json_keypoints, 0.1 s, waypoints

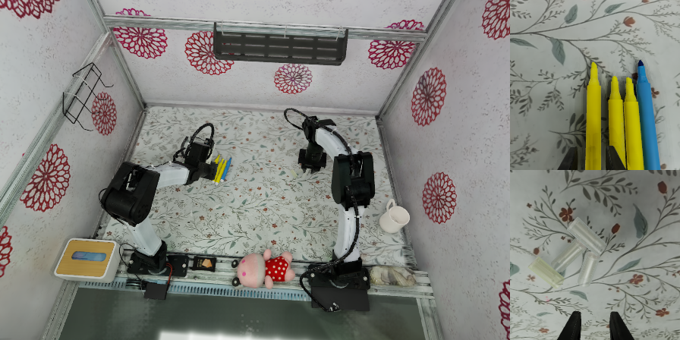R 388 -213 67, -3 -1 -100, -13 -99 1, 24. L 388 184 46, 60 -13 -79, -23 -97 -1, 23. Camera -193 -28 983, 53 3 -85, 6 -100 1
{"right": {"points": [391.8, -212.7, 186.5, 390.7, -191.4, 66.4, 384.8, -235.4, 66.8]}, "left": {"points": [316.1, 199.6, 140.7, 383.2, 162.7, 45.8, 392.9, 204.5, 46.1]}}

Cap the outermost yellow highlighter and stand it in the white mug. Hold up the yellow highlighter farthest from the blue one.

{"right": {"points": [400.4, -212.9, 166.6, 406.7, -192.8, 46.4, 388.8, -232.7, 46.8]}, "left": {"points": [319.8, 200.7, 120.7, 389.2, 163.1, 27.8, 398.8, 204.8, 28.0]}}
